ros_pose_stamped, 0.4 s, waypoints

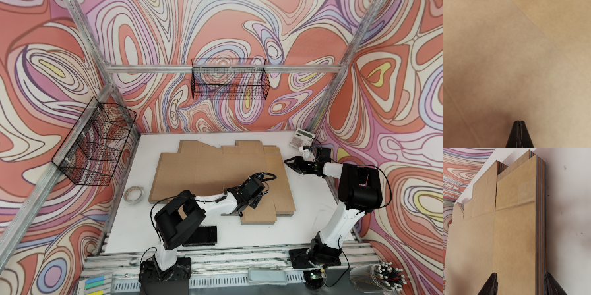R 439 -312 71, 59 61 -53, -3 -64 -76, 44. L 274 -88 73, 49 -43 -76, -66 -75 0, 0. Camera -104 102 887, 64 -6 -77, -7 -100 1
right_pose: {position: {x: 0.4394, y: -0.3119, z: 0.0709}, orientation: {x: -0.864, y: 0.143, z: -0.275, w: 0.396}}
right_gripper: {position: 0.0443}
left_pose: {position: {x: 0.2741, y: -0.0879, z: 0.0729}, orientation: {x: 0.876, y: -0.331, z: 0.327, w: 0.124}}
left_gripper: {position: 0.0000}

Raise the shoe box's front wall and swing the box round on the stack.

right_pose: {position: {x: 0.4348, y: -0.2931, z: 0.0504}, orientation: {x: -0.869, y: 0.158, z: -0.259, w: 0.391}}
right_gripper: {position: 0.0437}
left_pose: {position: {x: 0.2736, y: -0.0876, z: 0.0422}, orientation: {x: 0.876, y: -0.330, z: 0.327, w: 0.126}}
